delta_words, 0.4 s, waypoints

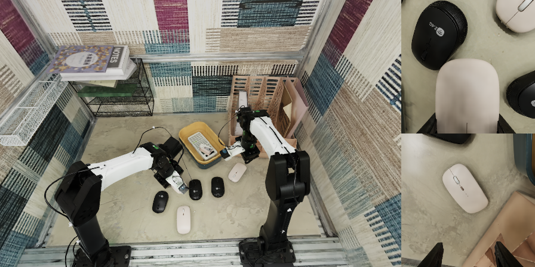R 182 739 468, 0 100 0, -33 0 95, 54. L -126 797 387, 18 98 6, -71 17 -68, 55. Camera 875, -1 78 63, 100 1 0

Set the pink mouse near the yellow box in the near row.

R right 0 open 1 L right 99 up 4 near 91 tipnear 8 cw 30 tipleft 7 close 41
